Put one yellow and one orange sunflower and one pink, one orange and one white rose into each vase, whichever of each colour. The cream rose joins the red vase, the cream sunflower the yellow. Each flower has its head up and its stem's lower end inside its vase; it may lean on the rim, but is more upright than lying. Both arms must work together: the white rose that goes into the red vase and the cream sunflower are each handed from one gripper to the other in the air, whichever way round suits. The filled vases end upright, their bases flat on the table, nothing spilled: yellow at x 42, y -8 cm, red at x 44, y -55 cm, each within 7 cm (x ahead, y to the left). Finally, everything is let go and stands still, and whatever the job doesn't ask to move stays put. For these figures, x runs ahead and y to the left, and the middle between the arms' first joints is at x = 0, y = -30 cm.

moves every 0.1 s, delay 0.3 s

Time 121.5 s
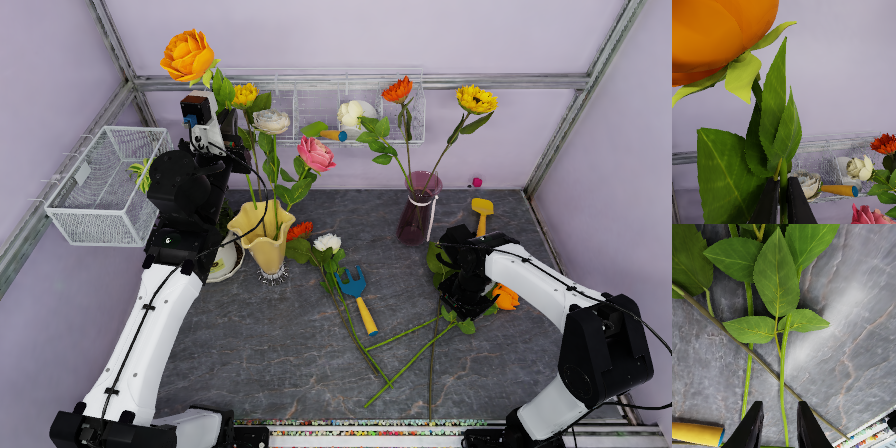C550 R569703345499600498559499419027 L456590383514473595599504487004

hold
hold
L500513504499500500497
L501527508497500500497
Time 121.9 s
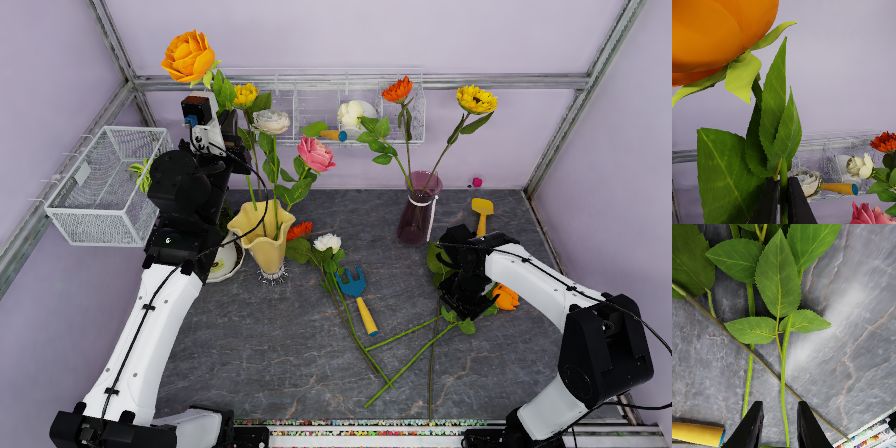C550 R569703345499600498559499419027 L456591383514474596599504487004

L501540513495500500497
L501545515494500499497
R505505502500503500500 L500543515495500499497
R511510505500505500500 L501541515496500498497
R516515507500508500500 L500541515497500498497
R518519506499509500500 L499543517496500497497
